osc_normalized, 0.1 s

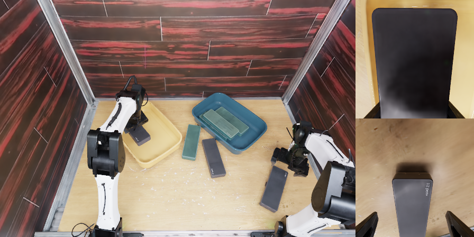R 260 -381 80, 0 0 -100, -53 -85 0, 89. L 461 275 113, 18 19 -97, 61 -79 -4, 68. Camera -123 70 896, 63 0 -78, -1 -100 0

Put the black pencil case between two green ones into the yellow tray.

[0.000, 0.000, 0.000, 0.000, 0.000, 0.000, -0.89, 0.014, 0.011, -0.004, 0.000, 0.000, 0.000, -0.18]
